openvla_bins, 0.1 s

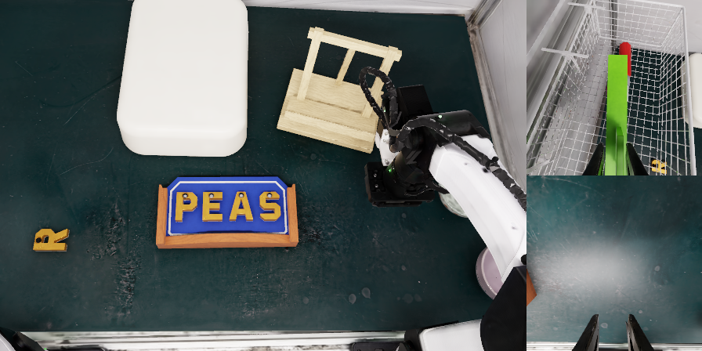R 209 41 817, -7 38 92, 100 -1 8, 26. L -542 -101 491, -20 -41 89, 98 -16 15, 21. Camera 860, 7 -38 -92

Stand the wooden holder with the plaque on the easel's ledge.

128 128 128 128 128 128 69 128 125 121 135 126 129 60
